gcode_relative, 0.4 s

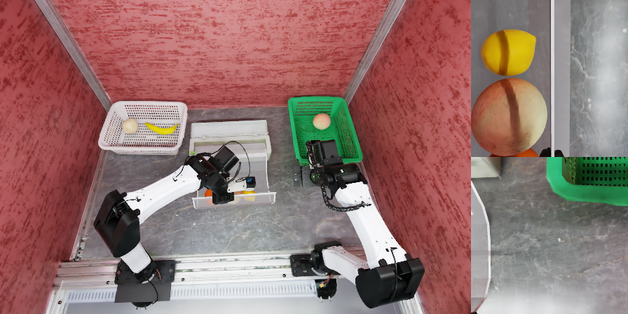R 264 -275 182, 46 0 -89, 2 -100 1, 90. L 222 1 125, 1 -36 -93, -100 -4 0, 0. Camera -115 -1 948, 52 -2 -85, -4 -100 0

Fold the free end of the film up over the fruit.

T2 G91 G1 X22.3 Y-1.2 Z-7.4 A-0.1 B-0.1 C0.0 S0.0
